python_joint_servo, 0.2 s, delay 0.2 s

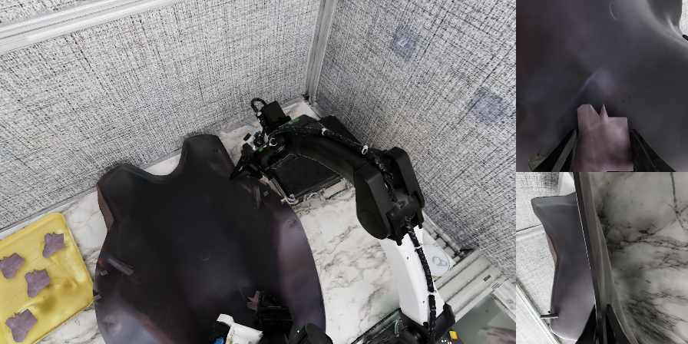R joints 4 136 111 -44 -53 43, 515 -141 111, 18 80 -57, -39 -47 -79, 8. L joints -74 102 55 -10 -41 -113, 213 -43 81, 74 -20 -64, 46 -54 70, 50. Camera 152 -2 752, 46 -27 -85, -51 -86 -1
right.servo_j([0.065, 2.367, 1.944, -0.769, -0.930, 0.751])
right.gripper.move(0.008)
left.servo_j([-1.285, 1.777, 0.963, -0.182, -0.723, -1.970])
left.gripper.move(0.050)

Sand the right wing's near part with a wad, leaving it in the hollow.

right.gripper.move(0.001)
left.servo_j([-1.242, 1.799, 0.944, -0.320, -0.638, -2.013])
left.gripper.move(0.011)
